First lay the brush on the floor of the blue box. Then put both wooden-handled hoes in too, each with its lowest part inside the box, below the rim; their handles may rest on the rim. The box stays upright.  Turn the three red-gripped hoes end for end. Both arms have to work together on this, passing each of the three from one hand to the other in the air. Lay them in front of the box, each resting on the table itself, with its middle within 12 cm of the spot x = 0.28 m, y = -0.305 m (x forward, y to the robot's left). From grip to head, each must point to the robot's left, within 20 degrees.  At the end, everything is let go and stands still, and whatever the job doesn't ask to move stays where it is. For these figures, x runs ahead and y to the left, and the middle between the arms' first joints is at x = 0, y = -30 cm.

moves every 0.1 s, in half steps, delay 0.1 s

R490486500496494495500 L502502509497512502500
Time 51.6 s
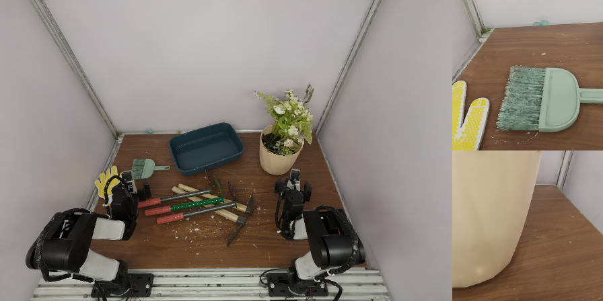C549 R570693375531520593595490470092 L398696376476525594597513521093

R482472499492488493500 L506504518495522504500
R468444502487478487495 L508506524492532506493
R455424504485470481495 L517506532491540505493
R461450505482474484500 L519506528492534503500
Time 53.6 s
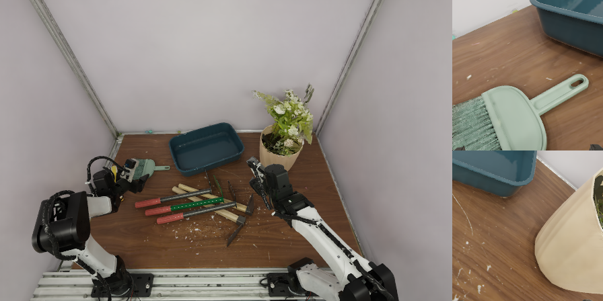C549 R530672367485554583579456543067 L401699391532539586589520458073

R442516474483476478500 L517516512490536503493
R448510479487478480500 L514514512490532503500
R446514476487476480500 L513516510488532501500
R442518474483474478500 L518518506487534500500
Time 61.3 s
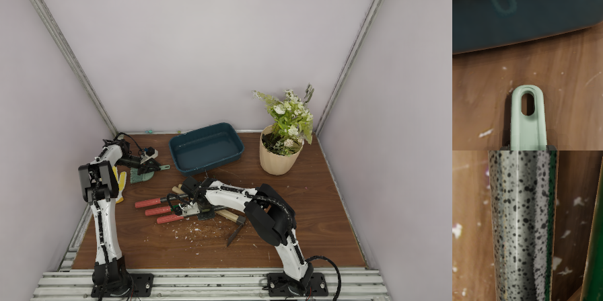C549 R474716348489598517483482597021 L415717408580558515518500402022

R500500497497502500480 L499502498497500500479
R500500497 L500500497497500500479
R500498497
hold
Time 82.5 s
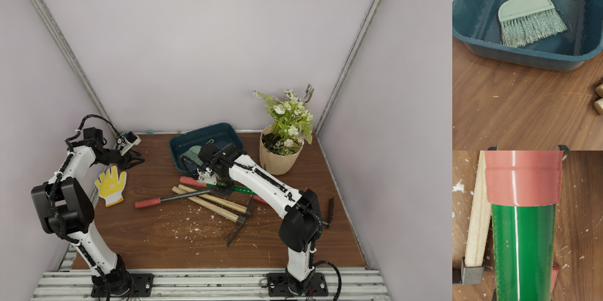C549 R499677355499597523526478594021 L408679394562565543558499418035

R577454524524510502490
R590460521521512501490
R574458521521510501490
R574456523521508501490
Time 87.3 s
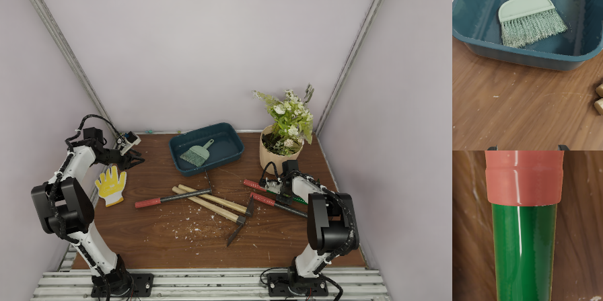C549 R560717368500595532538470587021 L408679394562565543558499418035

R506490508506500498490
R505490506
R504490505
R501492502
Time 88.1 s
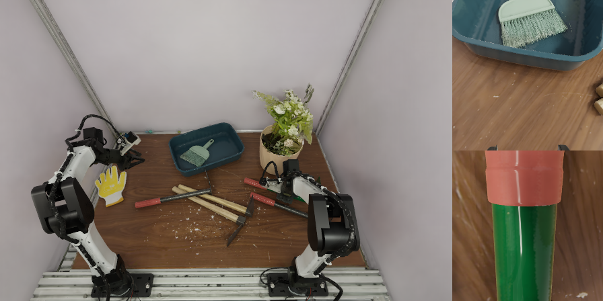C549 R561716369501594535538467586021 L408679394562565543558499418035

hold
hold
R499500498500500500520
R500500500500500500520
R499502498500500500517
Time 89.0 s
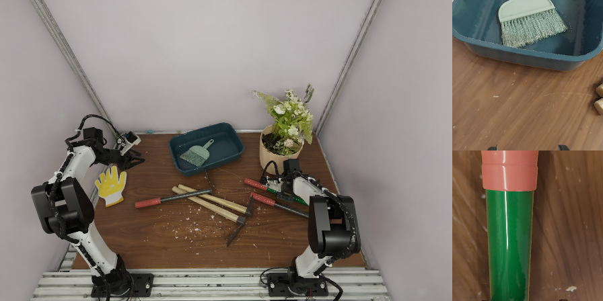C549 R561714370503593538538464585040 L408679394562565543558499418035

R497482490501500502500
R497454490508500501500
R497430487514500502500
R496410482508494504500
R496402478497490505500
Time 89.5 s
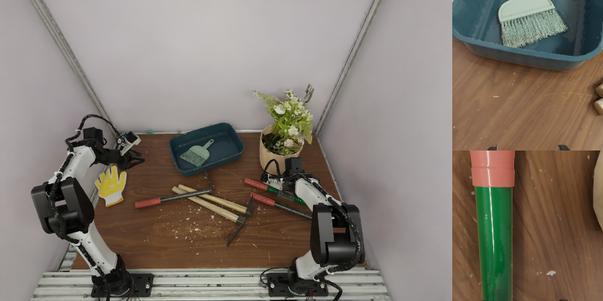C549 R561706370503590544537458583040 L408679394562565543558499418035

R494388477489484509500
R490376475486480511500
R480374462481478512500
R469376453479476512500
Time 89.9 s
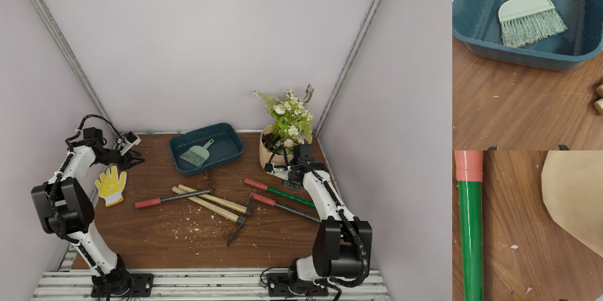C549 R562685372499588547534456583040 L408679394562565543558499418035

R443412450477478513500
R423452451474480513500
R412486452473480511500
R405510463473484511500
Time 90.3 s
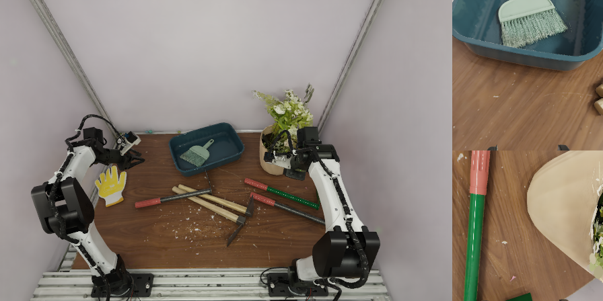C549 R556667369491589545526458587040 L408679394562565543558499418035

R408522476479488512500
R405532483481492512500
R433526489486496508500
R435530492486498508500
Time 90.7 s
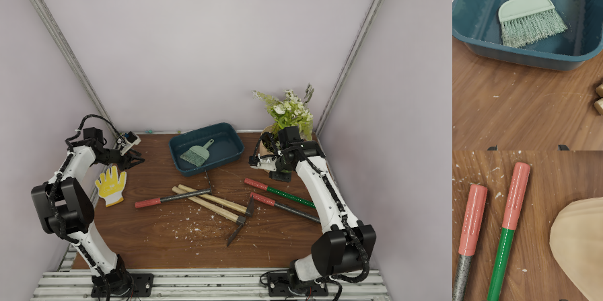C549 R541668366484591538518465592040 L408679394562565543558499418035

R429536494488496507500
R416544497486494508500
R434538496488496507500
R436538499489498506500
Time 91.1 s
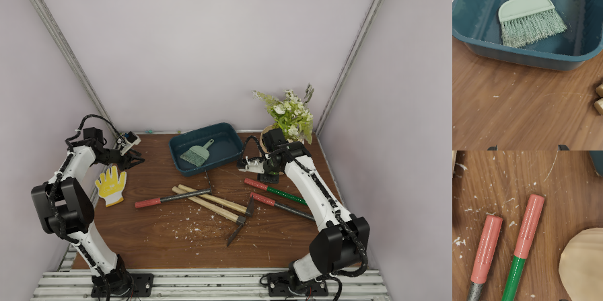C549 R530671365480592534514468594040 L408679394562565543558499418035

R428538498491496507500
R414542496489494509500
R434538496489496506500
R435538498489496506500
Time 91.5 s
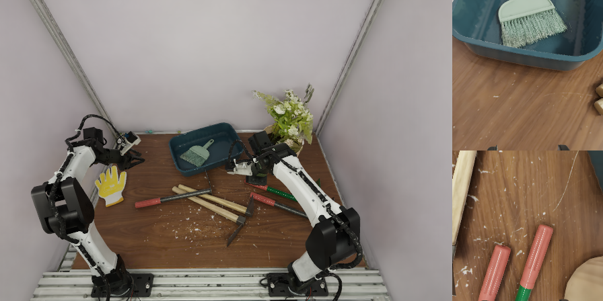C549 R519675365477592532511470595040 L408679394562565543558499418035

R428538498489496506500
R411542496488492507500
R429534497489494506500
R430526501492496509500
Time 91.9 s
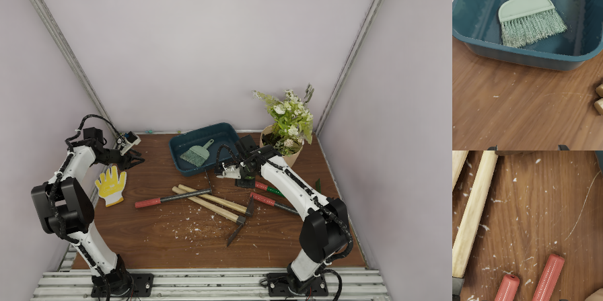C549 R509681364474593527506474596040 L408679394562565543558499418035

R424520503495494509500
R407524504493492511500
R423522499493494508500
R425524498492494509500
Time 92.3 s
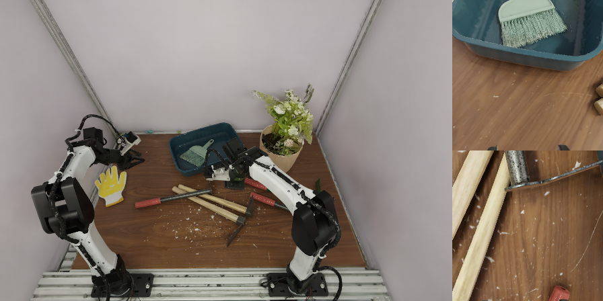C549 R498684364471593525503475597040 L408679394562565543558499418035

R423524499492494509500
R407526501492492509500
R423526499493494508500
R425528495491492507500
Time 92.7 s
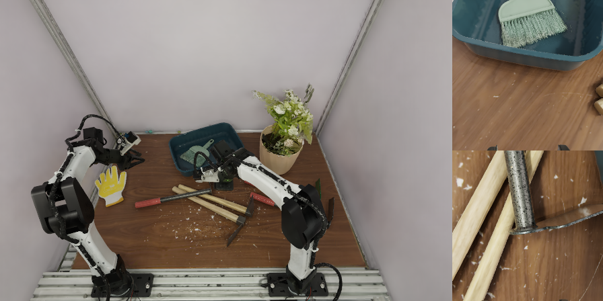C549 R487688365468592522499476597040 L408679394562565543558499418035

R422526498491492507500
R405530498492490509500
R424528493491492507500
R426532489489492506500
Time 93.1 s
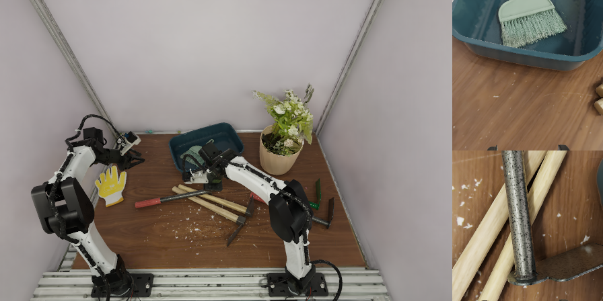C549 R476691365464591519494478597040 L408679394562565543558499418035

R423530492491494507500
R408532496491492507500
R429532490489492506500
R430534489488492504500
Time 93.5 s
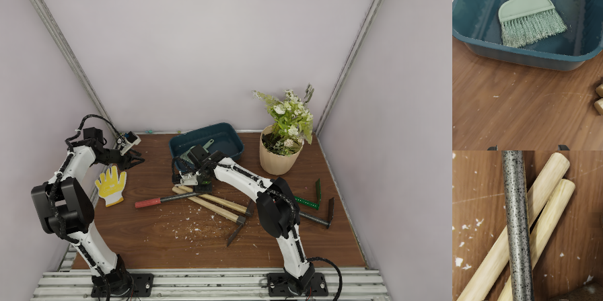C549 R465694365461591516491478597040 L408679394562565543558499418035

R437530488488494504500
R434528490489494506500
R442534484487492503500
R460532481488494501500
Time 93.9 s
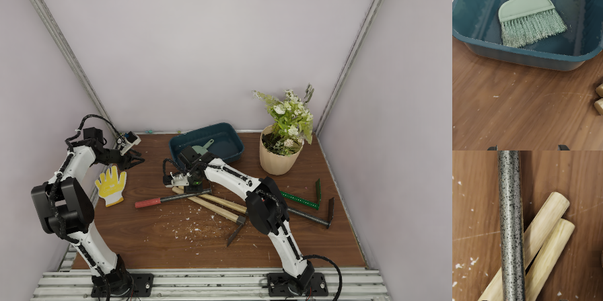C549 R456697366458590514488479597040 L408679394562565543558499418035

R466528483490496500500
R472526484489496499500
R467524487490496500500
R471528485489496499500
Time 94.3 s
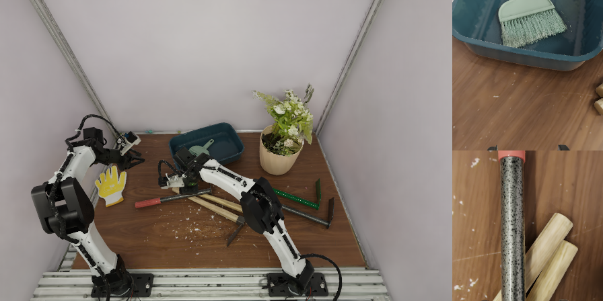C549 R451698366456589513486479597040 L408679394562565543558499418035

R478532482488496497500
R478530482488498497500
R476528483489498499500
R478528482489498499500
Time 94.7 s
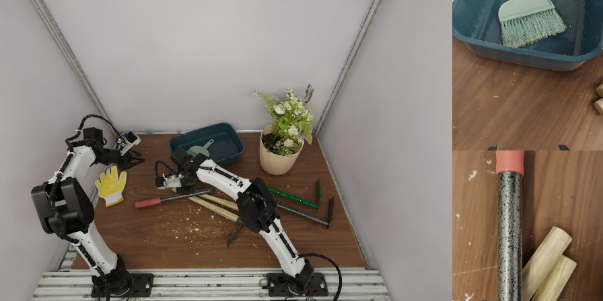C549 R448699366456589512485480597040 L408679394562565543558499418035

R485526481489498499500
R489526483489498499500
R492524483490498497500
R492524483490498497500
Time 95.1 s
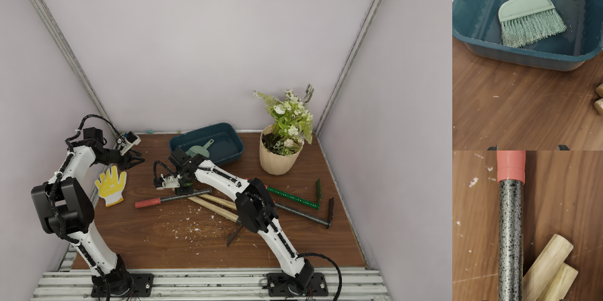C549 R447699366455589511484480597040 L408679394562565543558499418035

R493524485490498497500
R493524485490498497500
R495522487490500497500
R496514488493500498500
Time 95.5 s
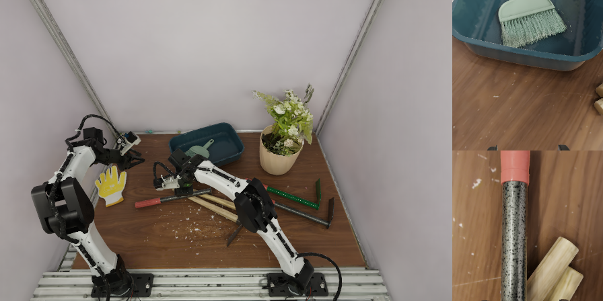C549 R446701365455589510484481597040 L408679394562565543558499418035

R498504494
R499496498
R500496503
R501498502
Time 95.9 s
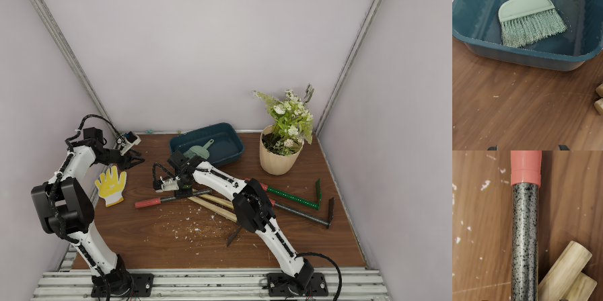C549 R445703364456590507483485597040 L408679394562565543558499418035

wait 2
R497502500500502500500
R492506496501506502500
R484522500
R478538502
R478548504
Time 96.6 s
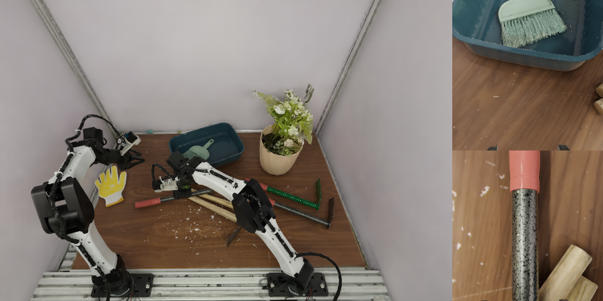C549 R444703363455589507485485598040 L408679394562565543558499418035

R481556508503502500500
R483550508
R486538508
R488528507
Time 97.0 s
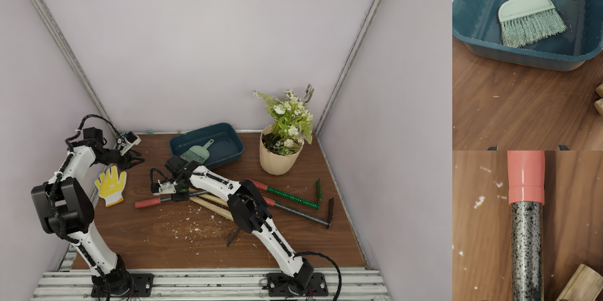C549 R441709363455589507485485598040 L408679394562565543558499418035

R491528507
R492528506
R492528506
R491528507
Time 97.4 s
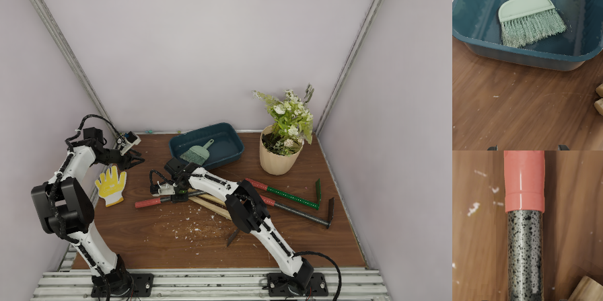C549 R440712364454589507486485598040 L408679394562565543558499418035

R492522506
R493514508
R496506508506502501500
R496502508506502501500
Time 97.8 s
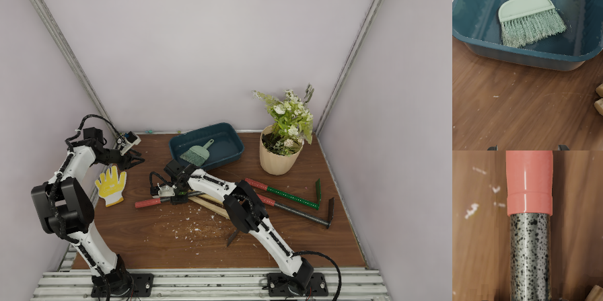C549 R439715363455589506485486598040 L408679394562565543558499418035

R496502508507502499500
R498504507
R499504506
R500504503
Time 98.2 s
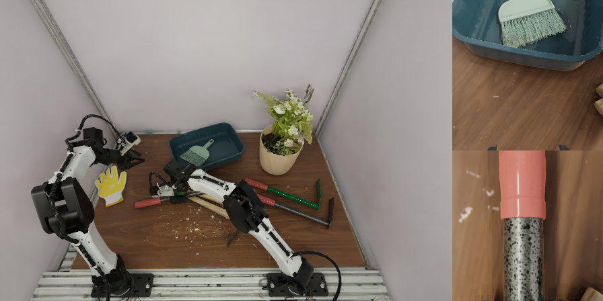C549 R438714364454589508486483598040 L408679394562565543558499418035

R503506500
R504506499
R503506498
hold
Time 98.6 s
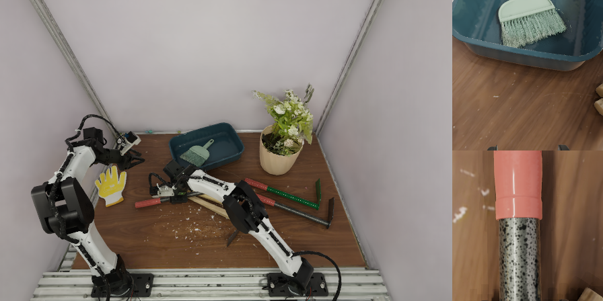C549 R438715365455589510486482597040 L408679394562565543558499418035

hold
hold
R500500500498500501460
R500500500498498501460
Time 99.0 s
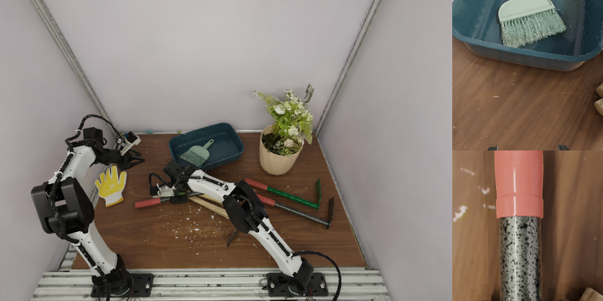C549 R438715365455589510486482597040 L408679394562565543558499418035

R500498500498500501480
R500498500498498501480
R500498500498498501480
R502486493
R504472489
R507446479
R511422471
R516396462
R516368459
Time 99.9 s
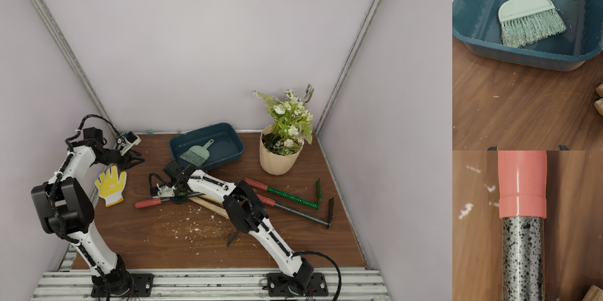C549 R439715363457590508486485598021 L408679394562565543558499418035

R510362467505500506490
R506342475511500511490
R498356491514500515490
R501348492515502516490
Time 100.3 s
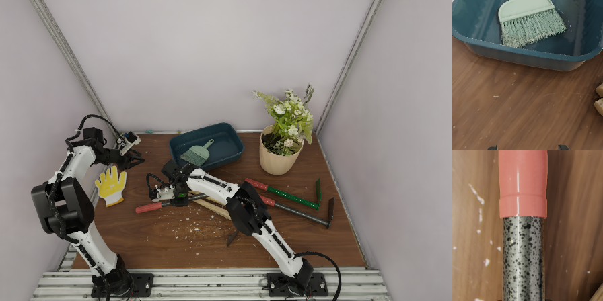C549 R443709356461592503485491598021 L408679394562565543558499418035

R507342489515502516490
R522336483514502515490
R516352488514500515490
R525352486515500516490
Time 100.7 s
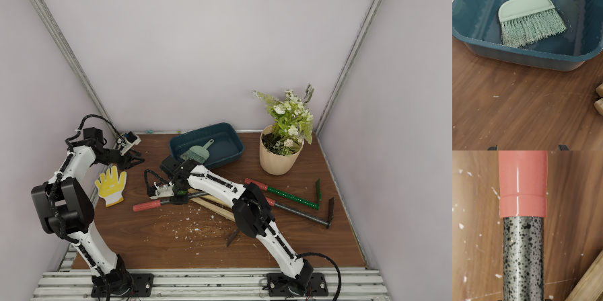C549 R445698353461592503485491598021 L408679394562565543558499418035

R532354485515500516490
R552360479513500513490
R568366477513500513490
R579378474511500511490
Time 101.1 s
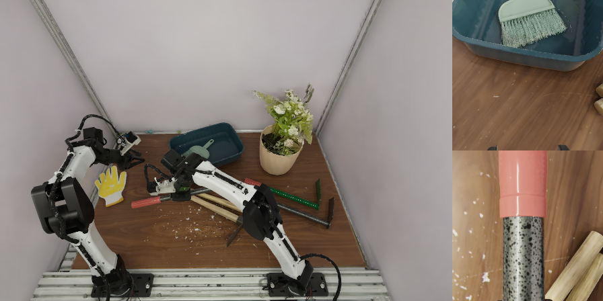C549 R449685350459591504485489598021 L408679394562565543558499418035

R586394481510500510490 L509502495500504500506
R589406487513500510490 L520502490500508500506
R591414487513498510490 L527504486500510500500
R564426491511496511490 L526504487501508502500
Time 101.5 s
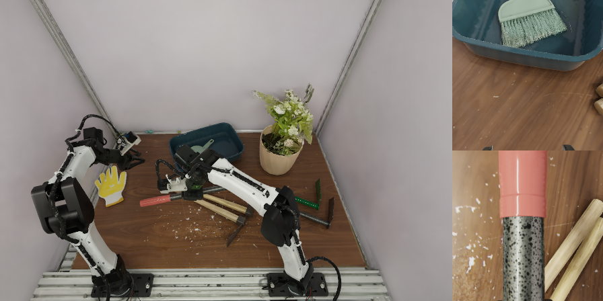C549 R462677346459591505487489598021 L409679394562565543557499418041

R561426490513498513490 L541508478501514502500
R564428488512498516490 L552512469503518500500
R576430484512500516490 L561510465503522500500
R580420488517506525490 L573504461506526501510
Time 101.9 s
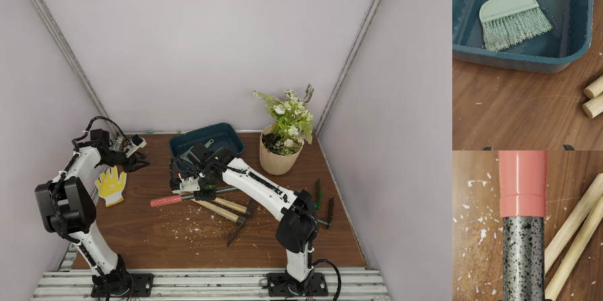C549 R473673344459591505488490599021 L415683391565566537552496415041

R575418489519512531490 L580496460510528500510
R570422489520516535490 L585494456513530500505
R542430498519512531490 L563490466512522499500
R535432503519512531490 L561490468512522499506
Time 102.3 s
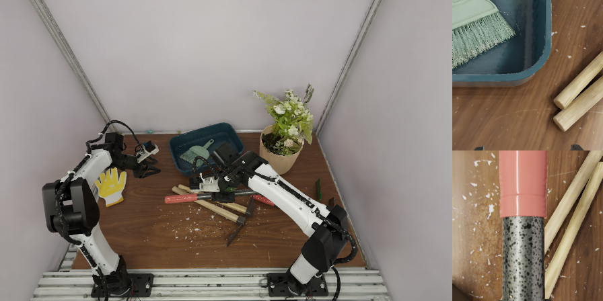C549 R486669341454588509495488599021 L425686386569567528542496409050

R538434503520514532490 L565494467512524499506
R553438499519518534490 L579498458510528497500
R543434500519516531490 L569494464510524497500
R540426499521514534490 L567494465510524497506
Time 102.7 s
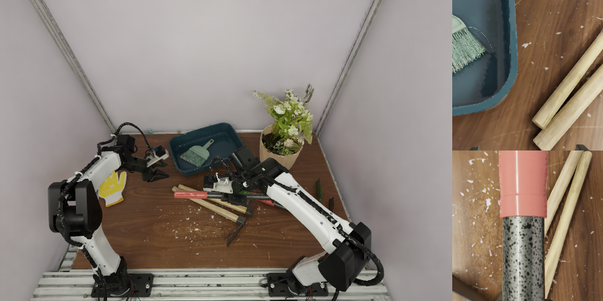C549 R497666340447583516507486599021 L437688381571567520529498404056

R541430501521514534490 L569492464512524496506
R554434498520518535490 L578496460512528496500
R540436499521514530490 L566494464509524495500
R538434496522512531490 L566494464509524495506
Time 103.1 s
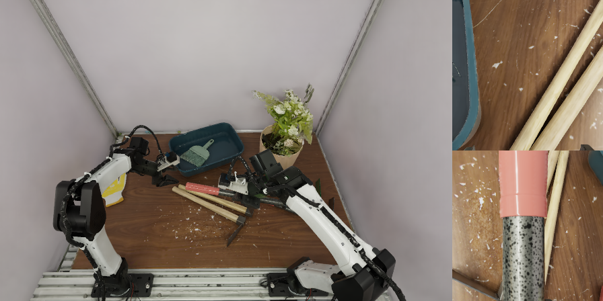C549 R505663339442578523518485597021 L446690377573567514519499402062

R540434496522512531490 L567498463509524495506
R552436495521516534490 L576504458508528494500
R540438496522512528490 L564502462506524495500
R537438492522510528490 L564504465506524495506
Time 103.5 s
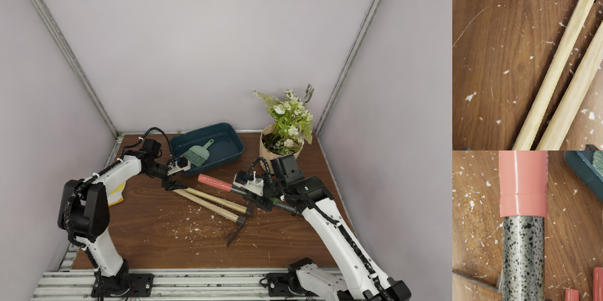C549 R515659338437570534532484593021 L459691371575566505504502400067

R541440491522508528490 L566512464503524495506
R554442488521512530490 L576518461502526496500
R540446486521506524490 L564518465500522497500
R534446481522502521490 L564516468502522496506
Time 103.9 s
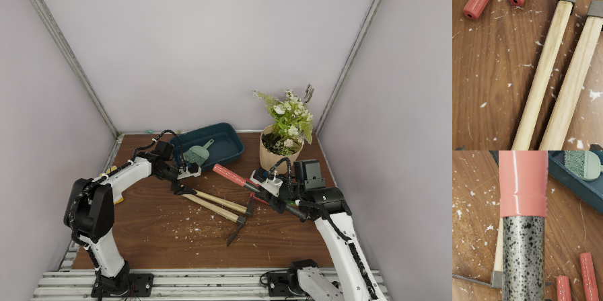C549 R525655338435561544546487588021 L470693366575566496492503400073

R534448479523502523490 L566512471505524496506
R547446479521506524490 L577514468505528496500
R531452478522502518490 L566508474505524496500
R519452475522496518490 L563510476506522495505
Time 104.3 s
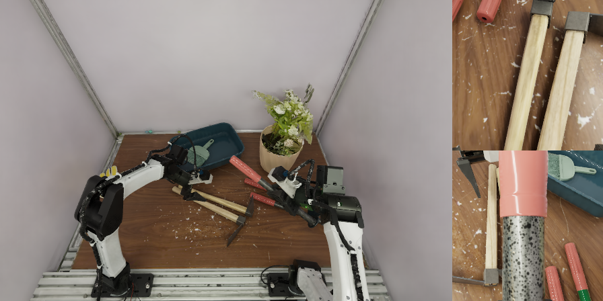C549 R535652337435554553557490581021 L481696360573567486480502402078

R510450474524492514490 L555512480506520495505
R514450479524496514490 L556514481506520495500
R511450481524494512490 L554514481503520495500
R499450483525492509490 L539508485503514495500
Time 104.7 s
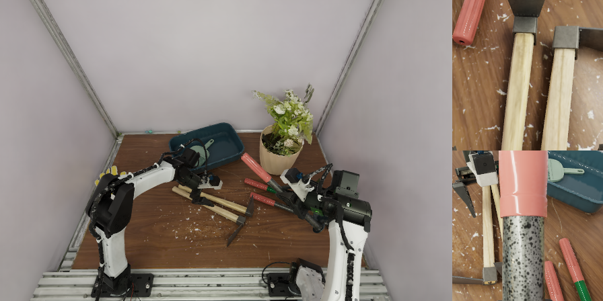C549 R541651335434549557562493578021 L489700357572567480470504405083

R489452486522490506490 L527508492503512495500
R483456488522488503490 L521510494503512495500
R484456490522490503490 L519512495503512495500
R487458493522492503490 L519512492502512496500
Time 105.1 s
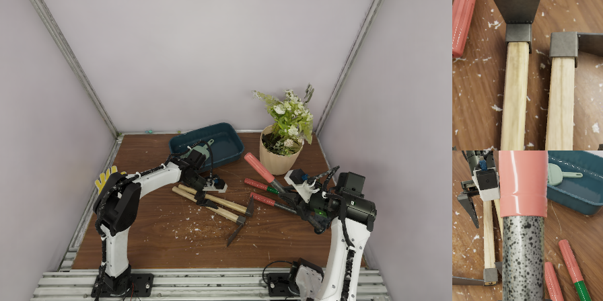C549 R542650334432547557562494578021 L492702355571567477466504406083

R488458494520492502490 L518510491502510496500
R488464494517494502490 L518506491503510495500
R492474496513496500490 L517508489501510494500
R495488497507498502490 L515508493501510494500
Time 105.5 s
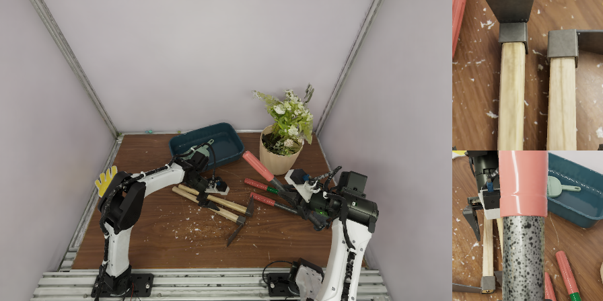C549 R540645333430542558559489580021 L494705355570567475462505408083

L513504495501508494500
L511498494501506494500
R502502503 L509492493501506494500
R502504503 L508492494501504494500
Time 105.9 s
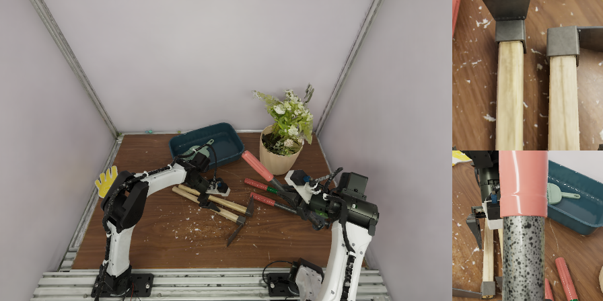C549 R540644333429540558559487580021 L495707355569567474461505408083

R502504503 L508492494501504494500
R502504503 L508492494501504494500
R502504503 L506494495501504494500
R501504502 L505494496
L502496499
hold
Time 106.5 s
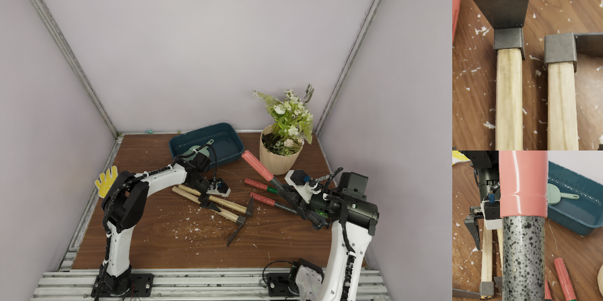C549 R540644333429540558558486580021 L496706354570566473459506409083

R501504502
R502504499
R502504499
L500508497
R499504498 L499514493
L501528492498502504500
